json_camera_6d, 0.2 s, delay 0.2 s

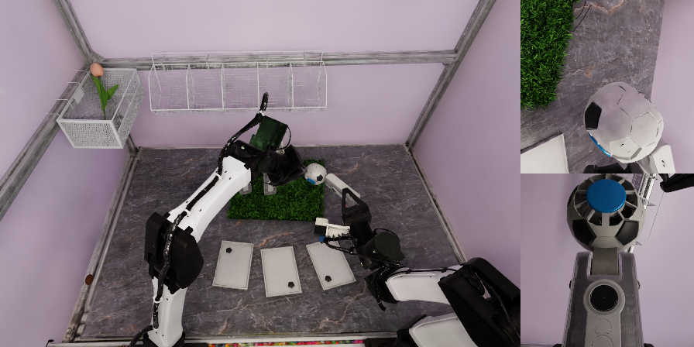R 240 63 814, -21 -85 49, -25 -44 -86, 46. L 114 -5 825, 66 17 73, 67 -57 -48, 18. Camera 878, -1 -64 -77
{"right": {"position": [0.240, 0.063, 0.814], "rotation": [-0.946, 0.301, 0.122, -0.250, -0.437, -0.864], "gripper": 0.046}, "left": {"position": [0.114, -0.005, 0.825], "rotation": [-0.337, -0.802, 0.493, 0.668, -0.572, -0.475], "gripper": 0.018}}

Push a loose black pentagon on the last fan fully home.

{"right": {"position": [0.240, 0.063, 0.814], "rotation": [-0.946, 0.301, 0.122, -0.250, -0.437, -0.864], "gripper": 0.001}, "left": {"position": [0.117, -0.007, 0.814], "rotation": [-0.353, -0.802, 0.481, 0.646, -0.581, -0.495], "gripper": 0.011}}
